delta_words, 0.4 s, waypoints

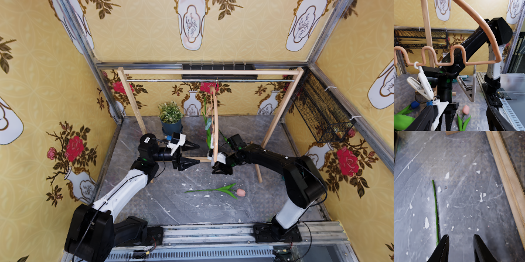R 94 798 408, -70 71 -5, 11 18 98, 30. L 1 573 360, 100 -1 0, 0 -4 -100, 65. Camera 894, 0 77 64, 100 -1 0

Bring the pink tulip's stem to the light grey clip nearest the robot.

R right 6 down 27 near 48 tipaway 7 ccw 9 tipright 14 open 1 L open 1
